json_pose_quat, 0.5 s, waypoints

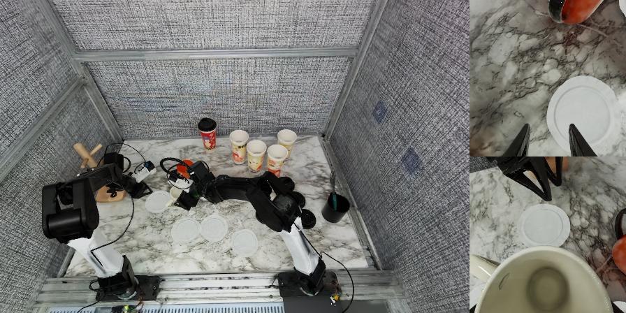R 316 159 88, 18 75 -64, 95 -29 -7, 77. L 371 321 65, 34 -33 -88, -70 -72 0, 40. Camera -170 -67 874, 66 0 -75, -2 -100 -2
{"right": {"position": [0.316, 0.159, 0.088], "rotation": [0.277, -0.736, -0.526, -0.324], "gripper": 0.077}, "left": {"position": [0.371, 0.321, 0.065], "rotation": [0.093, 0.898, -0.366, 0.227], "gripper": 0.040}}

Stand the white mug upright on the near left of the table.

{"right": {"position": [0.320, 0.159, 0.062], "rotation": [0.239, -0.747, -0.523, -0.334], "gripper": 0.070}, "left": {"position": [0.371, 0.319, 0.063], "rotation": [0.098, 0.899, -0.368, 0.215]}}
